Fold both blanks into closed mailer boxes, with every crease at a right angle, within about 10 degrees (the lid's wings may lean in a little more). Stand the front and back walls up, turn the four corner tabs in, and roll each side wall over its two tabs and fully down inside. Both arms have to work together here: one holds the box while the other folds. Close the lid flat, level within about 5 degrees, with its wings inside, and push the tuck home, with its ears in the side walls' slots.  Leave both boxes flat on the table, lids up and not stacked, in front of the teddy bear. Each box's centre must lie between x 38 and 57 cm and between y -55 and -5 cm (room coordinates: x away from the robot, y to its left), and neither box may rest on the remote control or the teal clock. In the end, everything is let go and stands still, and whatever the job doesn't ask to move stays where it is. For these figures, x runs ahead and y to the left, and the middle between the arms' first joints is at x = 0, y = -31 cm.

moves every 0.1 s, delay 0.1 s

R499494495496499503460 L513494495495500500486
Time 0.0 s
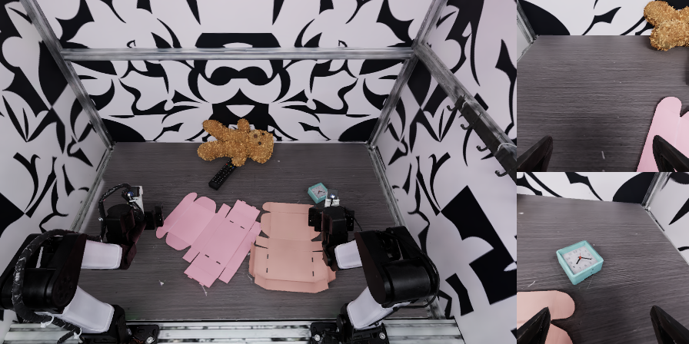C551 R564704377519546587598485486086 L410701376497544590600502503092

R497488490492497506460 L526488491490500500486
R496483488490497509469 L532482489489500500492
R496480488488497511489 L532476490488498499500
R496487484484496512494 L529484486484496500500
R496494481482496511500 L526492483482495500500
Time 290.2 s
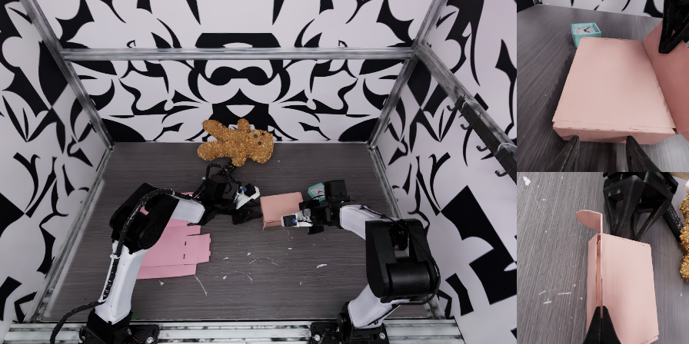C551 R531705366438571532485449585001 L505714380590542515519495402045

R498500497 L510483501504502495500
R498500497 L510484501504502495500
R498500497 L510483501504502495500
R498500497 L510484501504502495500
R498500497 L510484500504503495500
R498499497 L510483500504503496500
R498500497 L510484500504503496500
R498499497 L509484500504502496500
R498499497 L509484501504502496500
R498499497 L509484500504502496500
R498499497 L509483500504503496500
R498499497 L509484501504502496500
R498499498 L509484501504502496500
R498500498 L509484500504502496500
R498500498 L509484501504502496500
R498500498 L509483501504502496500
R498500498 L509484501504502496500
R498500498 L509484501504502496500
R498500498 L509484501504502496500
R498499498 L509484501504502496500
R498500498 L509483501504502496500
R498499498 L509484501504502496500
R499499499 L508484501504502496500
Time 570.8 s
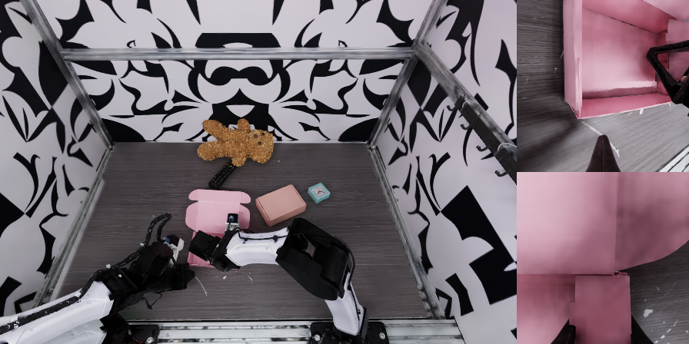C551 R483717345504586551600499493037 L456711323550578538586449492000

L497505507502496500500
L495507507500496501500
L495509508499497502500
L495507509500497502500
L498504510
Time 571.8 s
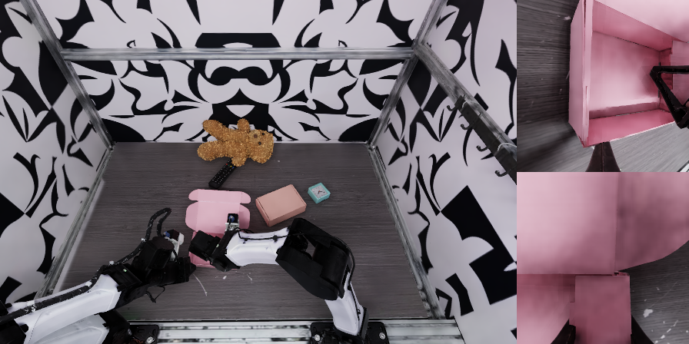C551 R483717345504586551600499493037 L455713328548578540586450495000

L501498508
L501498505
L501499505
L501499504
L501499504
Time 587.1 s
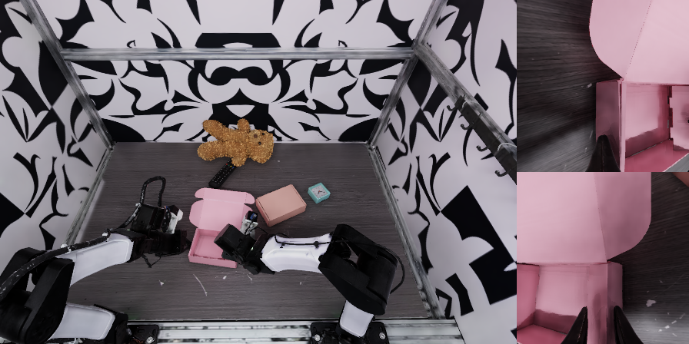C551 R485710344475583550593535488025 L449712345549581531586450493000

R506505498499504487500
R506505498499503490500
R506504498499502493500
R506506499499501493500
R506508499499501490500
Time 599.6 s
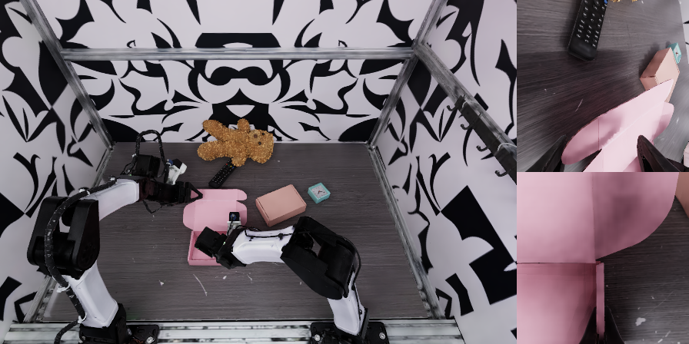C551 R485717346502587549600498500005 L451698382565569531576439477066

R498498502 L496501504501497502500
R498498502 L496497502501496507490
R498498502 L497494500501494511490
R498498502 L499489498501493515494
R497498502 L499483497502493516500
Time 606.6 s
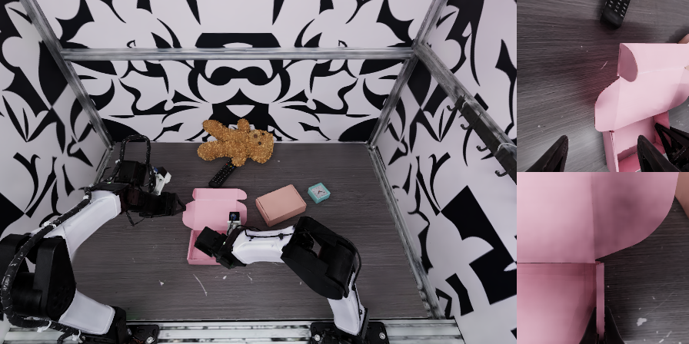C551 R485717346501587550600499500005 L439692366547582533588456484066

L513507501502510486500
L512507501502509487500
L512506500502509487500
L510503499502508489500
L509501499502507491500
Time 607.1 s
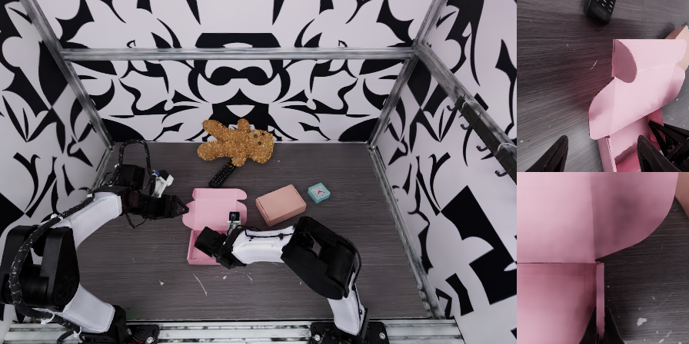C551 R485717346501587550600499500005 L441696366557576530582447479066

L508499499502505493500
L508499499502505494500
L507500499501505495500
L506500498501504495500
L506500498501504495500
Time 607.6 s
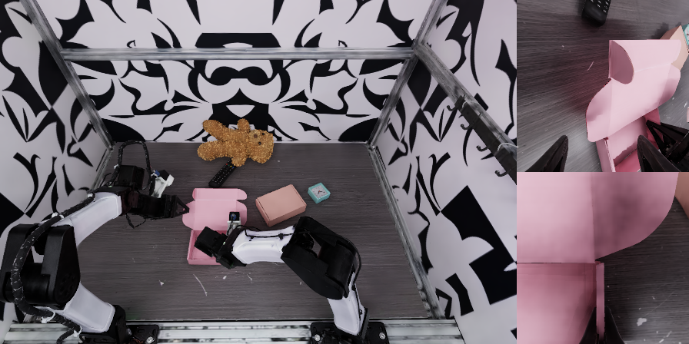C551 R485717346501587550600499500005 L441695367559575531581446478066

L506500498501504495500
L506500498501504495500
L506500498501504495500
L505500499501504496500
L504500500501503497500
L502500500
hold
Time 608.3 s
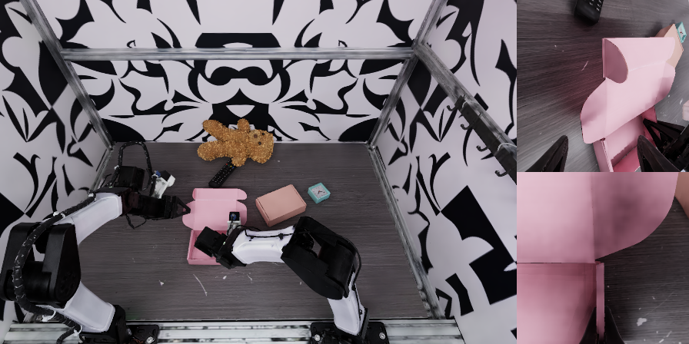C551 R485717346501587550600499500005 L442695366562573530578443475066

hold
hold
hold
L500505502
L500509504
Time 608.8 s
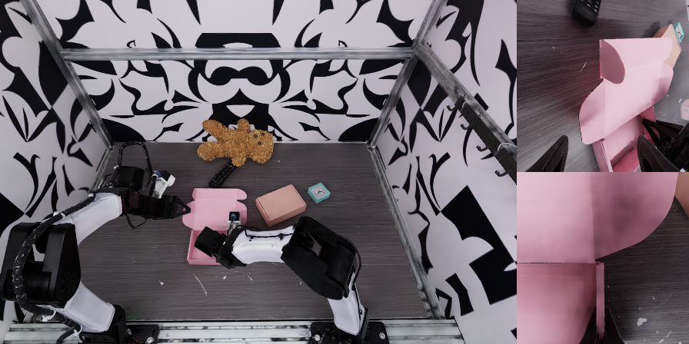C551 R485717346501587550600499500005 L442695367563572530578443474066

L499513506
L499513506
L498512507
L499511508501501500500
L499507506
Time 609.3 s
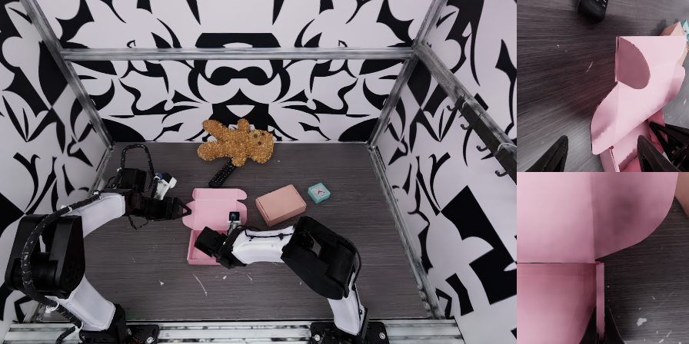C551 R485717346501587550600499500005 L442701368563573528578443475066

L500503504
L500498504
L501497503
L507496502
L514496502
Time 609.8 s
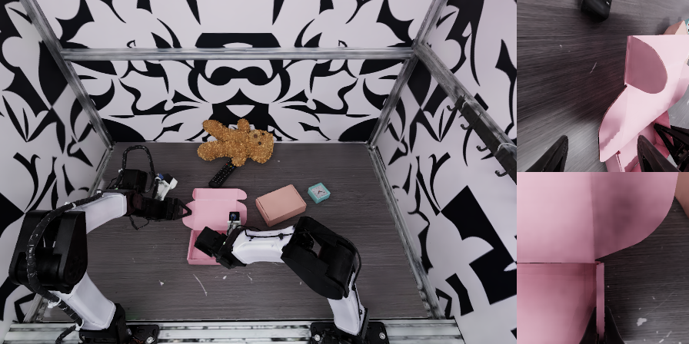C551 R485717346501587550600499500005 L442702369563573528578443474066

L520496501
L522496500
L516497500
L507498502500497501500
L501498503500496502500
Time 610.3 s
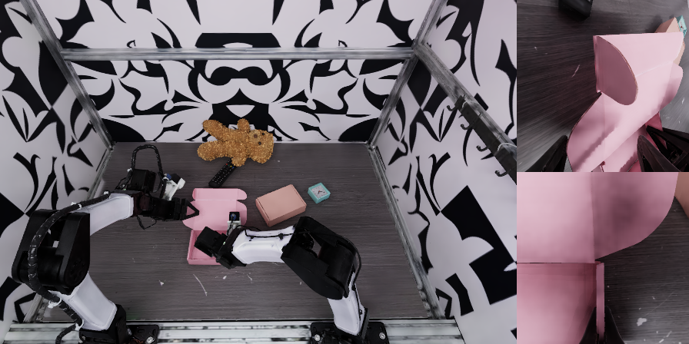C551 R485717346501587550600499500005 L449702368565571527576441472066

L501497503500495506490
L504496502501493511490
L504495501501494510495
L503491502502493511500
L500489503502491513500
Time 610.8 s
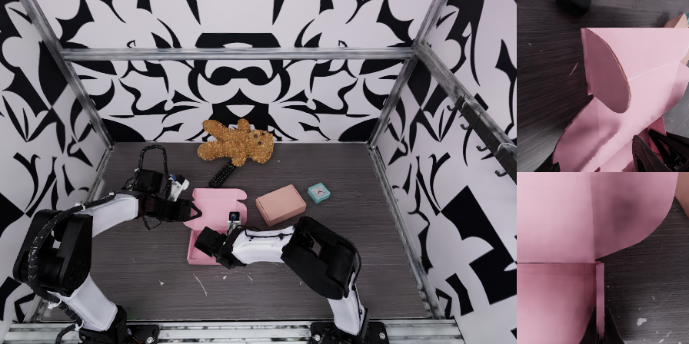C551 R485717346501587550600499500005 L451703368558576528581447475057

L499489503502492511500
L498489503502494508500
L495489505502494505500
L495488506502493508480
L496487506503492511480
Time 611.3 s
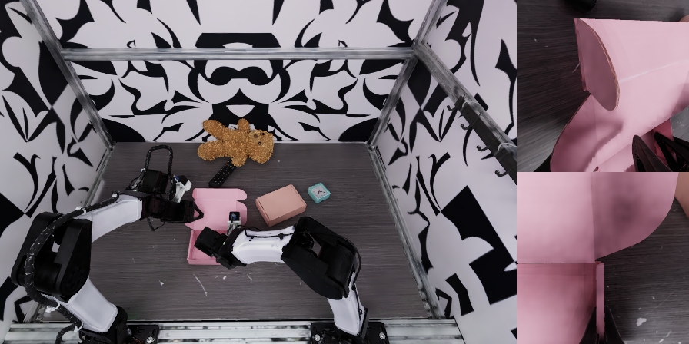C551 R485717346501587550600499500005 L451704367552581529585453478048

L496485506504491514489
L496483507505490516500
L494483509505489517500
L492483509505489517500
L491484509504488518495
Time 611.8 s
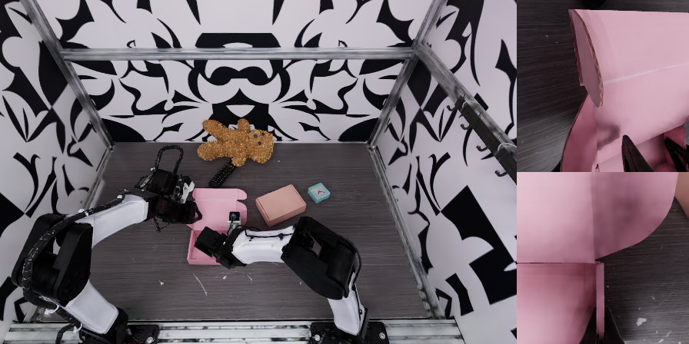C551 R485717346501587550600499500005 L452703366536588531593468482038

L489486508504487519495
L489487508504487520500
L488490507504486521500
L488492507504486521500
L487495506503486522500
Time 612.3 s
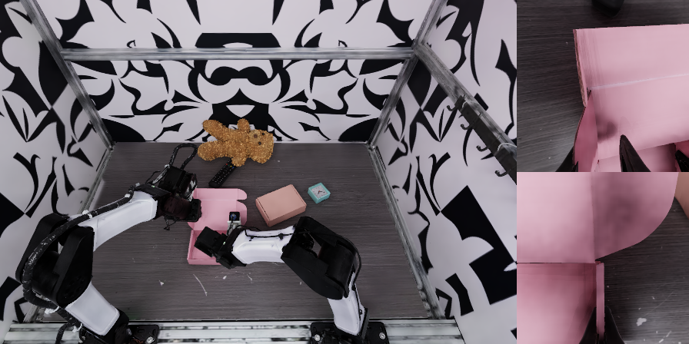C551 R485717346501587550600499500005 L452701367516592536599488489033

L487495505503488517500
L487493505503490512500
L488492505503492508500
L491491505503494506500
L493491506503495505500
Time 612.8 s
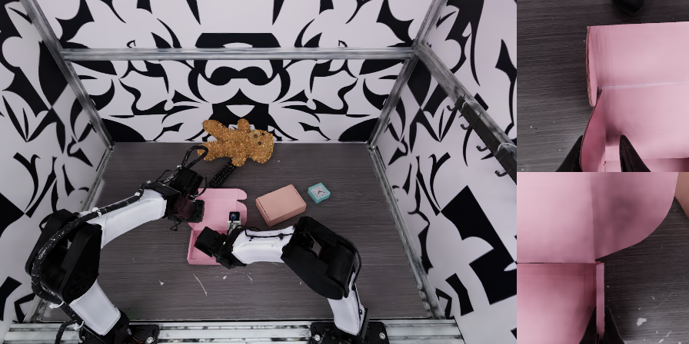C551 R485717346501587550600499500005 L450702367503593536600499494033

L494491506503495504500
L495491506503495504500
L495491506503495504500
L495491506503496504500
L495491506503496504500
L495491506503496504500
L495491506503496504500
L495491506503496504500
L495492506503496504500
L496493505503496503500
L497496502502497502500
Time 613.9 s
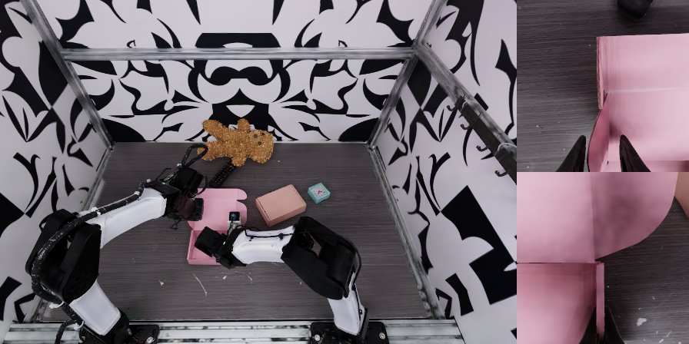C551 R485717346501587550600499500005 L449700369501592538600501497033

L498498500501498502500
L498498500
L499498500
L499498500
L499498500
L499498500
hold
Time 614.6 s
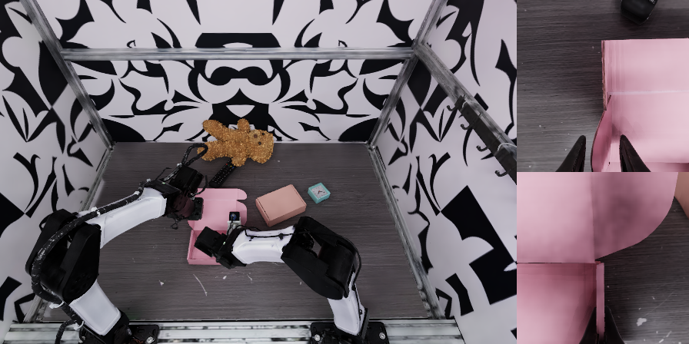C551 R485717346501587550600499500005 L448700369499592538600502497033

hold
hold
hold
hold
hold
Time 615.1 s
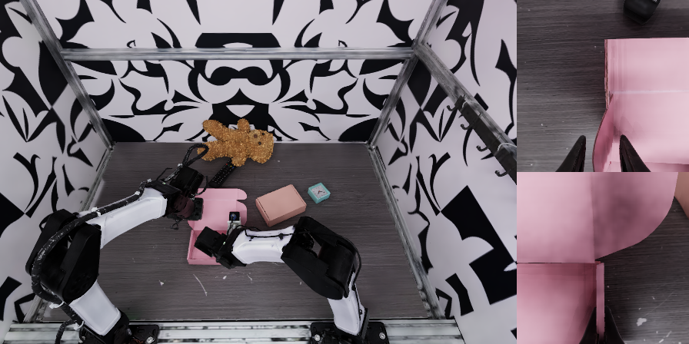C551 R485717346501587550600499500005 L448700368498592538600503498033

hold
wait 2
L503499500500498503489
L505499501500497506489
L506499501500495509494
L503503499499494511500
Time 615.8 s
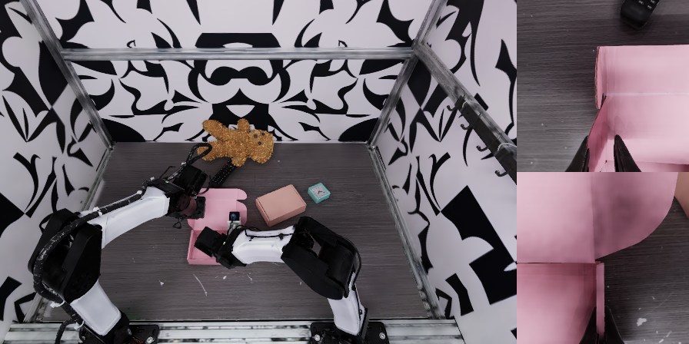C551 R485717346501587550600499500005 L451698370495591540600506499023

L498505497498494509500
L494505497498496506500
L492505497499497504478
L493505498499498503478
L495505498499498502493
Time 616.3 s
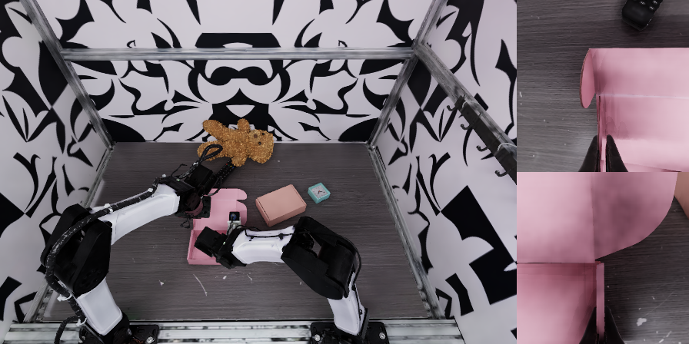C551 R485717346501587550600499499005 L451698369487591540599512504001

L496505498
L496505498
L496505498
L496505498
L496505498
L496505498
L497505498
L497505498
L497505498
L497504498498501502536
L497504498499501502536
L498504498499501501523
L499502499
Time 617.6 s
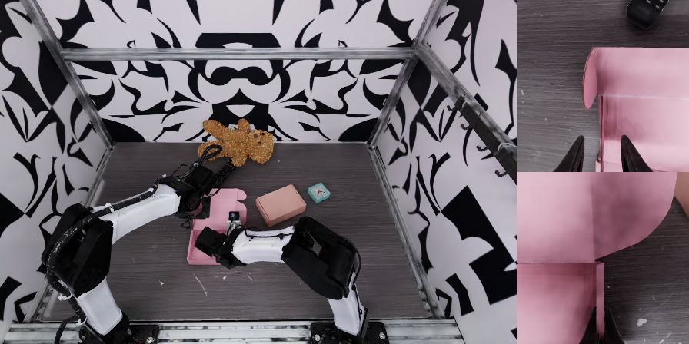C551 R485717346501587550600499500005 L451699369486591539599513505036

L499503499
L499503499
R500500500500501500528 L499503498
R500500500500501500528 L499503498
R500500500500501500520 L499503498
L499503499
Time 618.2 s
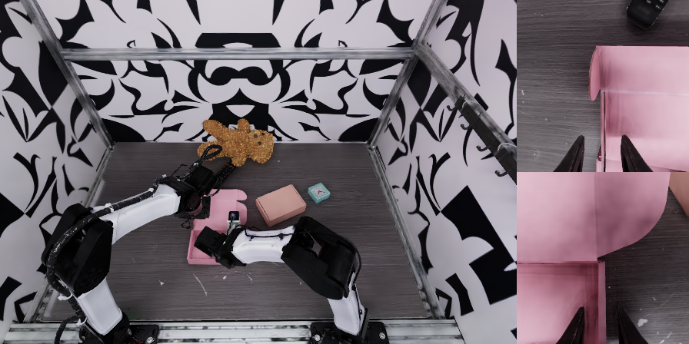C551 R485717346501586550600499500032 L451699369486591539599513505036

L499502499
L499502498
R501501499 L501491493
R502501499 L502480488
R502484497 L503469484
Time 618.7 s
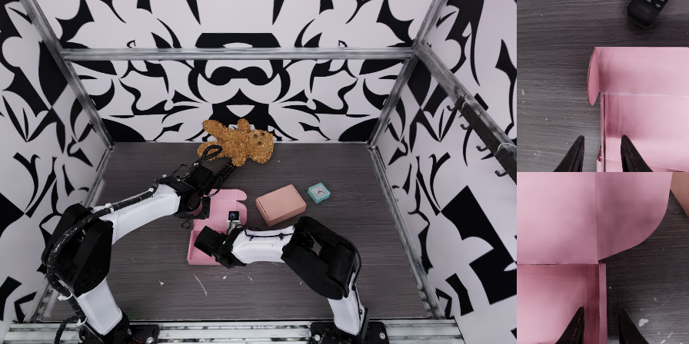C551 R485716346501586550600500500032 L450699367485592537599515503036

R502466495 L505457484
R504453493 L505459490503499498500
R508449490 L502470494503498498500
R512462487498500497500 L499484496
R513483487497499495500 L499491496
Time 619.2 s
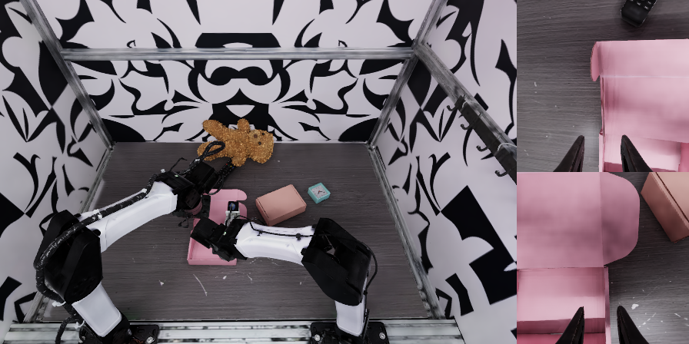C551 R484699346497585552600505499032 L452691364485592537599515502036

R512499490497499494500 L500490498
R521500497497498499534 L501490500502499498500
R530493504497496505534 L502490500502499498500
R536488507497494508518 L502490500502499498500
R537485513497493511500 L502490500502499498500
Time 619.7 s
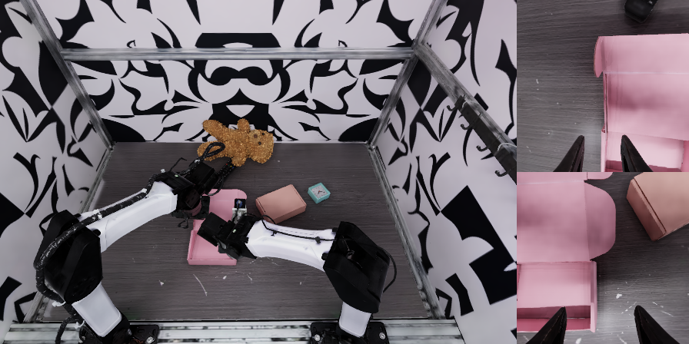C551 R493694346495586551600507498065 L451691364484592536599516503036

R531487512497490513500 L502490500503499498500
R527493509496488512500 L502489501503499497500
R519494516496487513500 L501494493504499496500
R511494524497486514500 L499498484505500495500
R503497525497486514500 L498500481506500494500
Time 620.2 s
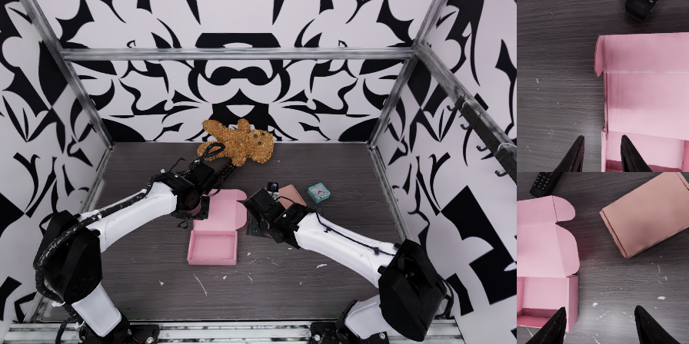C551 R508686357478584549597525502065 L450692360485592537599516502036

R498499527497485514500 L499499480507501494500
R493497531498484515500 L502499484508500492500
R491495535498485516500 L502501484508500492500
R476500535499486517500 L501502483508500492500
R462505529500485517500 L501502484508500492500
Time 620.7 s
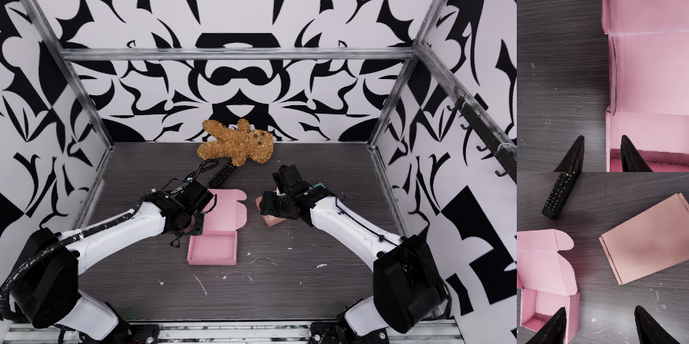C551 R512685369463582544592538507065 L449695352489591541599512500036

R455510524500486517500 L502501485508500493500
R463507517500489514500 L503498492507500493500
R468503516502490513500 L504498494506499494500
R470500515502492512500 L503498495506499494500
R471501515502492511500 L502499494505499495500
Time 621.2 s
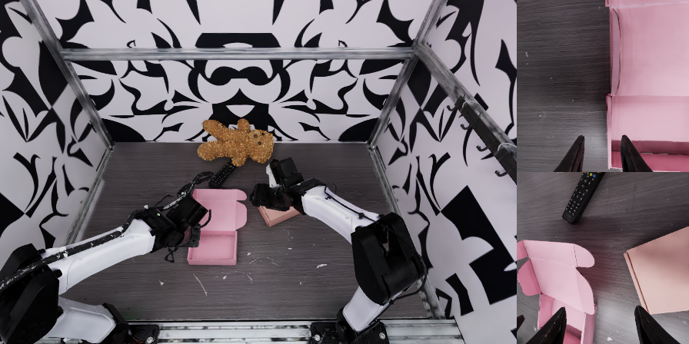C551 R501688376449577539585550515065 L448698346493589545600508499036

R474504513501493510500 L502498494505499495500
R477504510500494509500 L502497497505499495500
R479503509500495509500 L502497497505499495500
R480502508501495508500 L502497497504499495500
R482503508500495508500 L503497497504499496500
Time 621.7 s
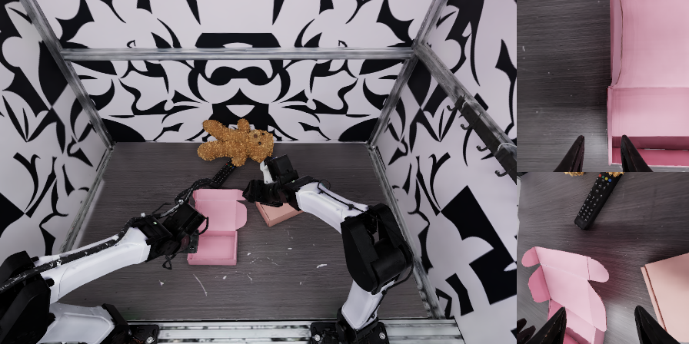C551 R496690379444573538582555517065 L447699344495588547600506499036

R482503508500495507500 L503497497504500496500
R483503507500495507500 L503498497504500496500
R485502504500495506500 L502497499503499496500
R488502503500495505500 L502495501503499496500
R489502502500496505500 L503495502503499496500
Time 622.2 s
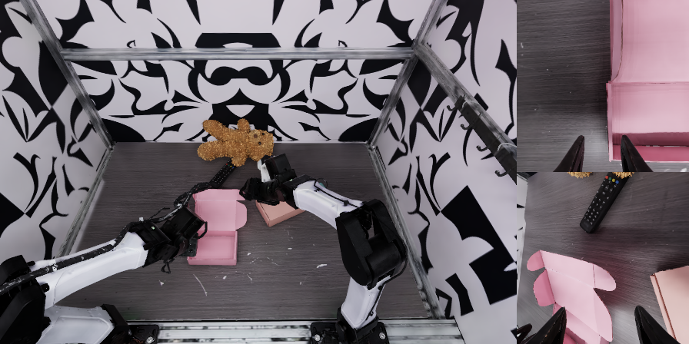C551 R494690380441572537580557517065 L447700343496588547600506498036

R489502502500496504500 L503495502503499497500
R490504501500496504500 L503495501503499497500
R490504501500496504500 L502495501503499497500
R491504501500496504500 L503496501503499497500
R491504500500496504500 L502496501503499497500
R491505500500496503500 L502496501502499497500
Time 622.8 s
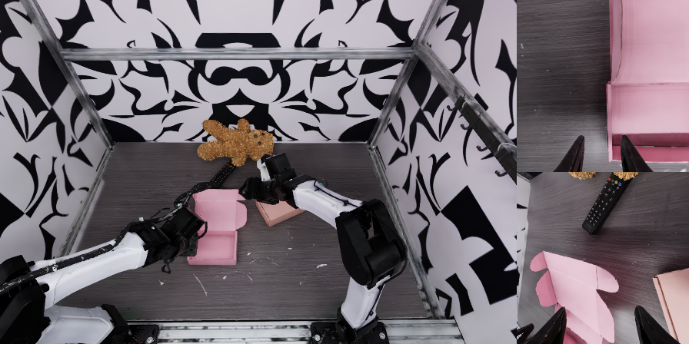C551 R494689381440571537580558518065 L448699343496588548600506498036

R491505500500496503500 L502496501502499497500
R491505500500496503500 L502496501502499497500
R492505500499496503500 L502496501502499497500
R492505500499496503500 L502496501502499497500
R491505500499496503500 L502496501502499497500
R491505500499496503500 L502497500502499497500
R491505500499496503500
R491505500499496503500
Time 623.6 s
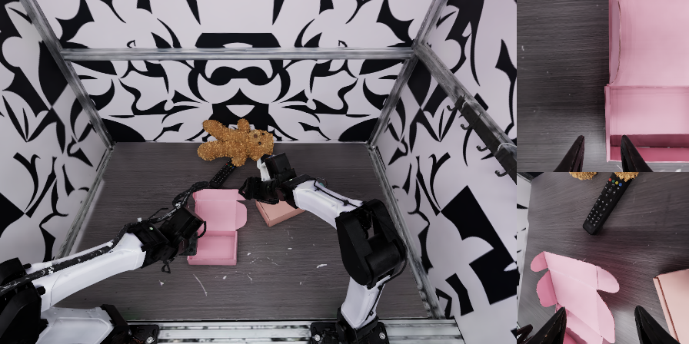C551 R494689381440571537580558518065 L448698343497587550600503499036

R491505500499496503500
R493504500500497503500
R495501500501498503500
R497498501
R498499500
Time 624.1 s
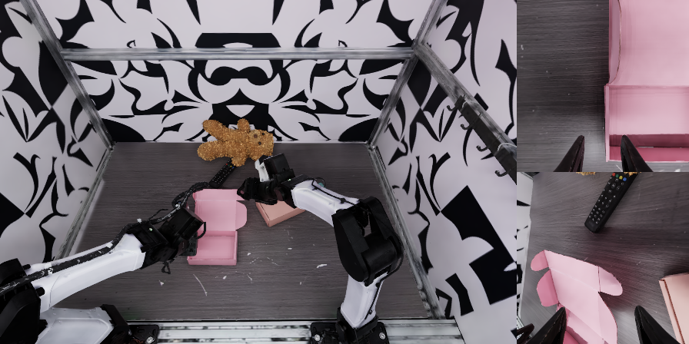C551 R492690381438570535578560519065 L448698343498587550600503499036

hold
R499501498
R500501499
R500502499
R500502499
R500502498 L500509502500500500495
R500502498 L501516505500500500495
R500502498 L501523507
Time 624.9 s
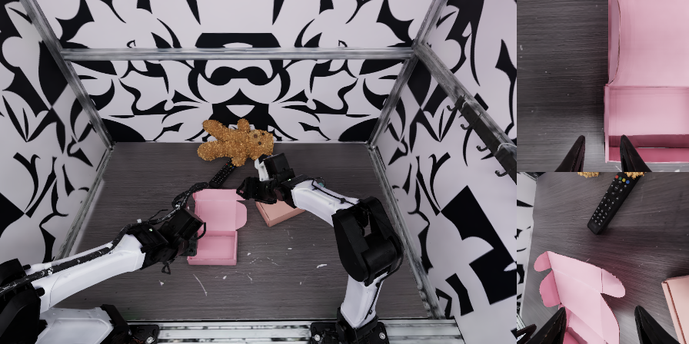C551 R492690381437569535577560520065 L448700343498586550600502499032

R500502498 L502526509499499501500
R500502498 L502527510
R501502499 L502527511
R501503498 L502526512
R501503498 L502526512500499499500
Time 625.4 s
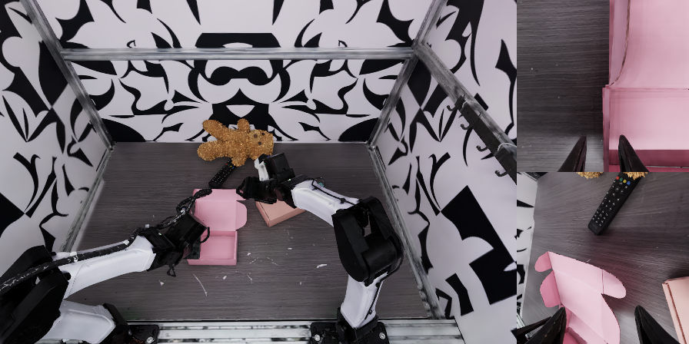C551 R491690382437569536577560520065 L448711345496587549600504501032

R501503498 L503518510
R501503497 L502510507
R501503497 L502504504
R501503497 L501504503
R502504498 L499505501499501500469
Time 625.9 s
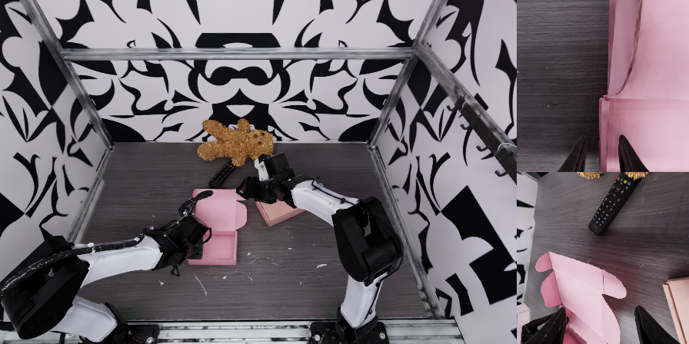C551 R491690382437569536577560520065 L449713347497586551600502502032

R502504498 L499505500499501501469
R501509500 L498506500498501501488
R499515501 L498506500
R499521503 L498506499
R498525503498499499500 L498506499
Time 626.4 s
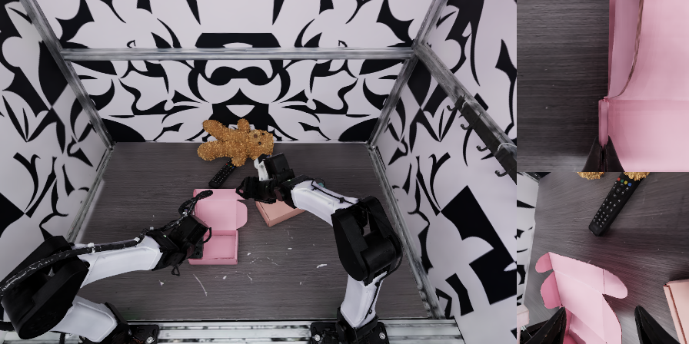C551 R491693382437569535577560520065 L449713347498586551600502502005

R498524504 L498507499
R498522505 L498508499
R499514504 L498508499
R500508502 L498508499
R501504500 L498508499
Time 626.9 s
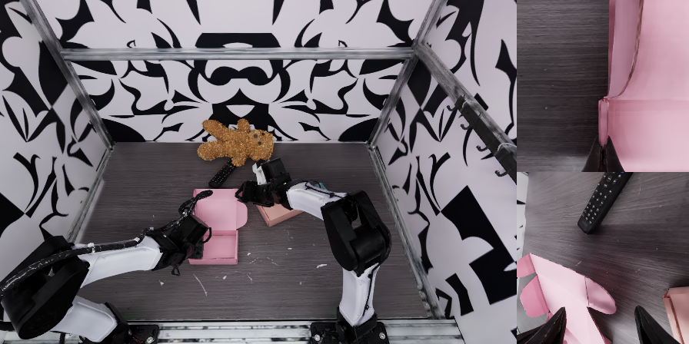C551 R490699384437569534577561520065 L450713347498586552600501502005

R501503500 L498508499
R495504499 L498508499
R488504498 L498507499
R482503499 L498507499
R479502500 L498507499
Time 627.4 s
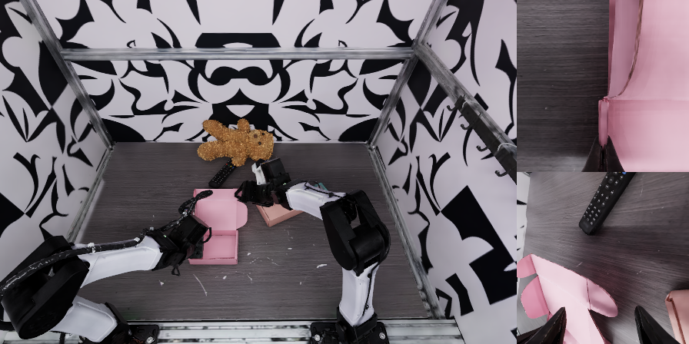C551 R488699383436569533577561520065 L450713348498586552600501502005

R483498503 L498507499
R492497505 L498507499
R498497507 L497507499
R498495506501503495491 L497507499
R497492504502504491491 L497507498
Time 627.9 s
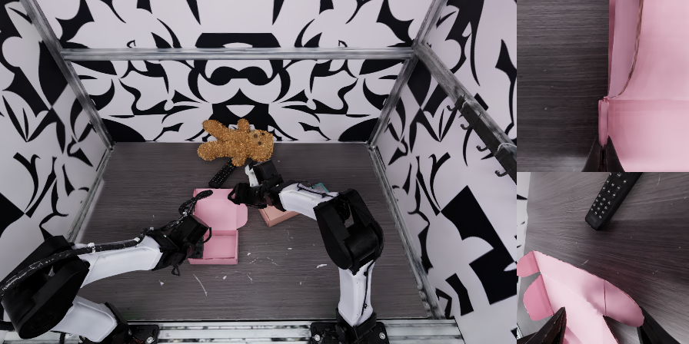C551 R484699383436570533577561521062 L450713348498586552600501502005

R497494503501504491494 L497507498
R497494500501504490500 L498508497497501502497
R496493499500504489500 L498508497497501502497
R496492499500504490500 L498508496497501502497
R497494499501503493500 L498507496497501502497
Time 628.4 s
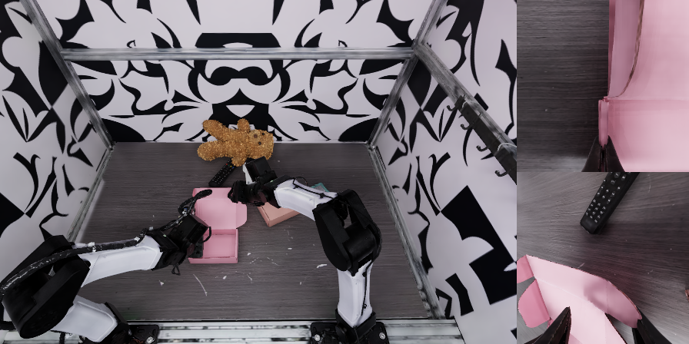C551 R482696383445575536584552519056 L449713348498585552600501503005

R501500500500502495500 L498507497497502502497
R506505500499504491480 L498507496497502502497
R507505501499505487480 L498508496497502502497
R505504501499506484489 L498508496497501502497
R505504500499507483500 L498508496497501502497
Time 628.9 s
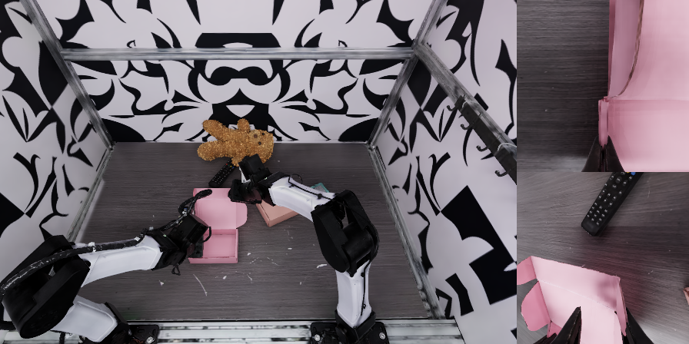C551 R481695383452579538588545517037 L449713348498585552600501503005

R508507499499507482500 L498508496497501502497
R511508499498508481500 L498507496497501502497
R513509499498509479500 L498507496497501502497
R514508499499509478500 L498507496497501502497
R515507497499509477500 L498508496497501502497
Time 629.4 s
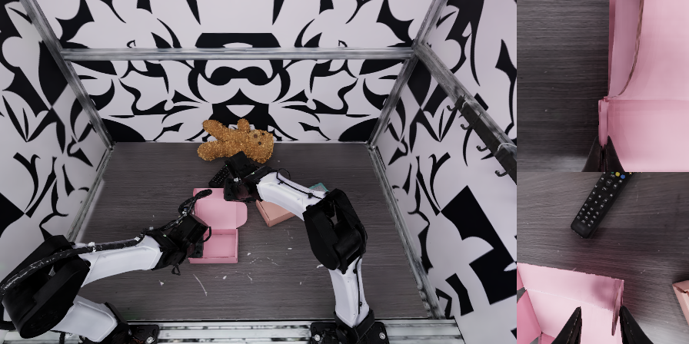C551 R480696384468586541595529512036 L449713348498585552600501503005

R516507497498509476500 L498508496497501502497
R517507497498510475500 L498507496497501502497
R518507497499510475500 L498508496497501502497
R519507494498508480500 L498508496497501502497
R520505494498506485500 L498507496497501502497
